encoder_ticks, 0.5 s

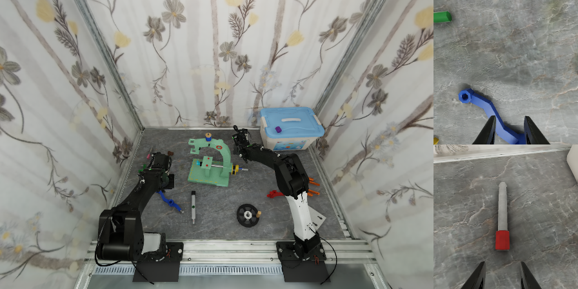R joints 29 130 96 -17 23 27, 529 -94 57, 69 -8 -72, -12 -99 -1, 35. L joints -2 77 47 -40 -6 -6, 283 315 84, 35 11 -93, 9 -99 -8, 30. Camera -126 60 897, 63 0 -78, 0 -100 0
2376,3528,3139,1849,2314,2358,35,2023,2924,2587,1589,1976,1984,30

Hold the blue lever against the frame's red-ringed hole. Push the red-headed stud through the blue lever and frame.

2377,3535,3143,1839,2316,2358,35,2120,3023,2695,1410,2038,1829,30
